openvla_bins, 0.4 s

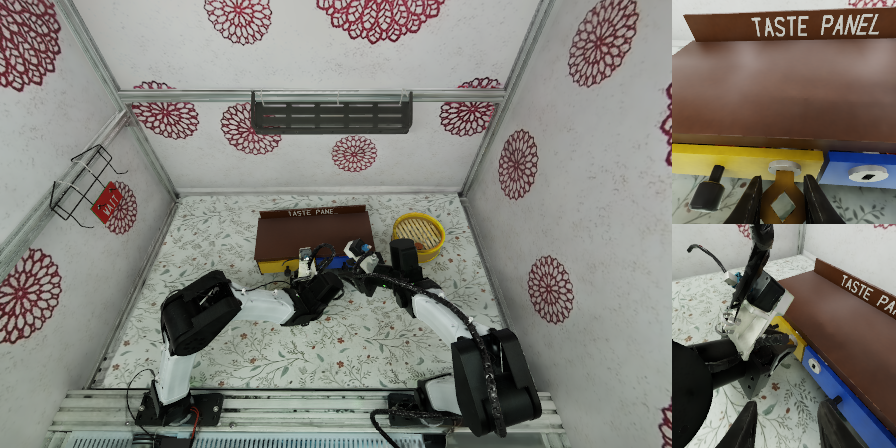R 30 122 842, -80 -7 59, 47 -68 56, 41. L -90 137 953, -16 -45 88, 99 -9 13, 30. Camera 894, -1 -64 -77

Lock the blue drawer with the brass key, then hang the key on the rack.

128 128 128 128 128 128 115 128 128 129 128 128 127 121
